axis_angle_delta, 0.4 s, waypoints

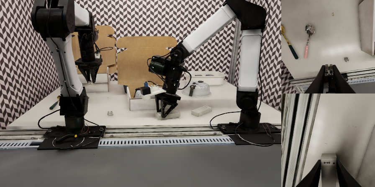R 109 -9 22, -9 28 -96, 96 28 -1, 35. L 226 286 133, 14 -2 -99, -20 -98 -1, 17. Camera -633 101 340, 95 -3 -30, -4 -100 0

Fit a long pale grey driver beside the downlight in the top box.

right position: 5.6 5.0 8.9; rotation: -0.64 -0.08 -0.76 9.6; gripper: 0.0
left position: 0.0 0.0 0.0; rotation: 0.37 -0.93 0.05 0.1; gripper: 0.0
